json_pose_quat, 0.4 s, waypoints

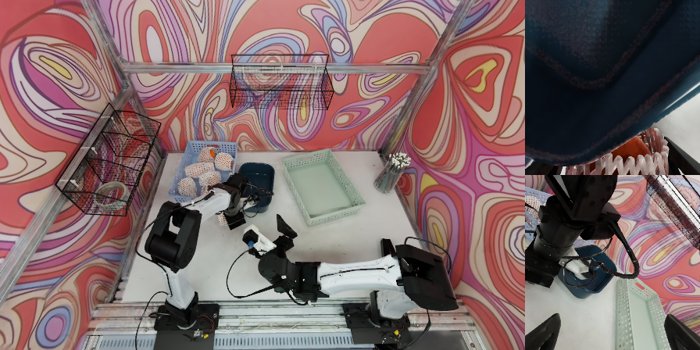R 213 44 212, 97 20 -14, 24 -72 65, 91. L 358 187 37, 27 10 -96, -85 -45 -29, 87. Camera -130 63 885, 63 0 -77, -1 -100 0
{"right": {"position": [0.213, 0.044, 0.212], "rotation": [0.165, 0.677, 0.333, 0.635], "gripper": 0.091}, "left": {"position": [0.358, 0.187, 0.037], "rotation": [0.117, -0.846, 0.512, -0.090], "gripper": 0.087}}

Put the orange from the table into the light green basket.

{"right": {"rotation": [0.165, 0.677, 0.334, 0.635]}, "left": {"position": [0.358, 0.187, 0.039], "rotation": [0.117, -0.847, 0.511, -0.091]}}
